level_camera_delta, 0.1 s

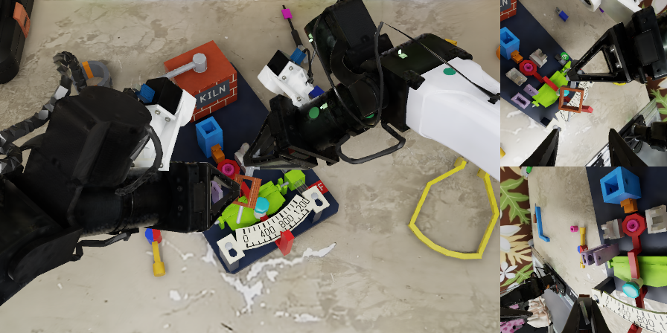R 18 553 297, -71 70 -8, 68 71 17, 12. L -30 504 232, 63 67 39, 77 -56 -29, 48. Camera 709, 2 89 46, 100 -2 0

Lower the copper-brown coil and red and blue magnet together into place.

R499498501500500500488 L488545482482479519501
